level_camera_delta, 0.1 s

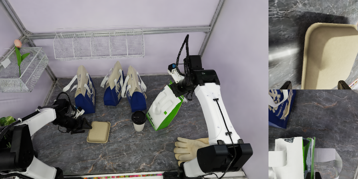R 202 545 455, -13 85 51, 90 -11 42, 3. L -295 764 342, 56 83 4, 82 -56 7, 61. Camera 824, -1 77 64, 100 2 0

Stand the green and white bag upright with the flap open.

R497496501502502502497 L500500500500500500501
